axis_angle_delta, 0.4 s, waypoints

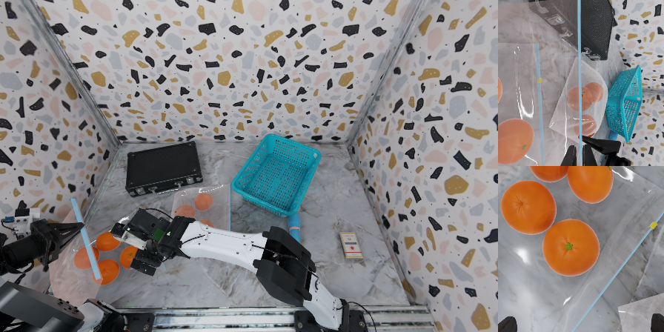R 184 231 119, 15 59 -80, 98 -22 2, 94. L 207 390 216, 74 -43 -51, 32 -44 84, 3. Camera -57 -55 792, 64 -2 -77, -1 -100 2

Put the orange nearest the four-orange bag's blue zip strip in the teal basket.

right position: -0.5 0.2 -0.2; rotation: 0.04 0.67 0.74 2.1; gripper: 9.5
left position: -0.1 -0.6 0.3; rotation: -0.94 -0.32 -0.09 2.0; gripper: 0.0
